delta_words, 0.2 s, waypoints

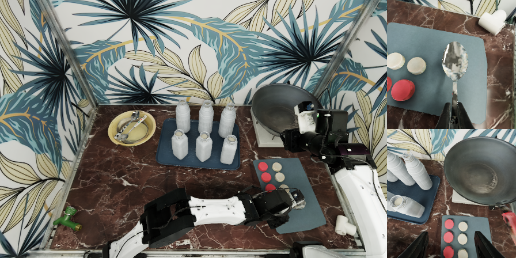R 332 596 440, -11 67 73, 99 0 14, 58. L 324 804 259, 70 67 24, 32 0 -95, 9. Camera 884, 1 79 61, 100 -1 0

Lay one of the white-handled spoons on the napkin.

R up 1 away 1 tipaway 0 open 1 L right 35 down 15 near 7 tipleft 2 close 9
